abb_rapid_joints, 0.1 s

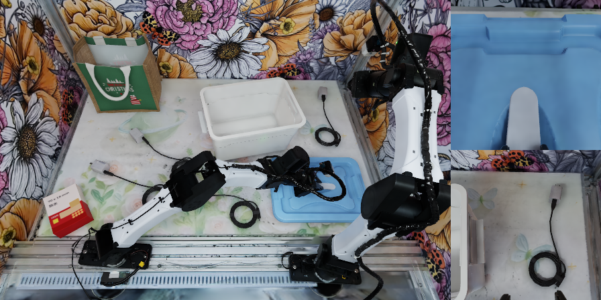R joints -13 96 107 -57 -15 -14, 438 -351 321, 72 11 -68, 14 -99 -1, 28. L joints -61 150 112 6 21 12, 264 -317 26, 6 -86 -50, -100 -7 0, 21. Camera -162 -7 844, 55 2 -83, 6 -100 2
T_ROB_R: MoveAbsJ [-12.6,95.7,107.1,-56.9,-14.8,-14.0], vmax, fine, tool0;
T_ROB_R: g_MoveTo 27.8;
T_ROB_L: MoveAbsJ [-61.5,149.9,111.9,5.9,20.7,12.2], vmax, fine, tool0;
T_ROB_L: g_MoveTo 21.0;

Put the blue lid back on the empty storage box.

T_ROB_R: g_MoveTo 28.5;
T_ROB_L: MoveAbsJ [-62.0,142.7,107.0,3.3,19.7,11.8], vmax, fine, tool0;
T_ROB_L: g_MoveTo 0.0;
